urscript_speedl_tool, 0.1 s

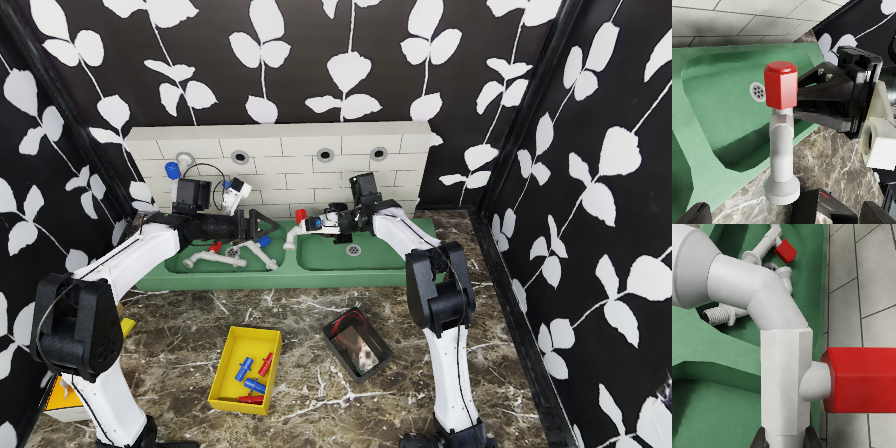R -51 730 638, -79 56 26, -15 -58 80, 18. L -167 666 580, 80 48 36, 60 -70 -39, 78. Camera 889, 0 74 67, 100 0 0

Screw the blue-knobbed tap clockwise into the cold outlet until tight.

speedl(in_tool([0.000, 0.000, 0.000, 0.00, 0.00, 0.00]), a=5) # right
rq_move(255) # right
speedl(in_tool([-0.006, -0.005, 0.103, 0.01, -0.01, -0.03]), a=5) # left
rq_move(44) # left
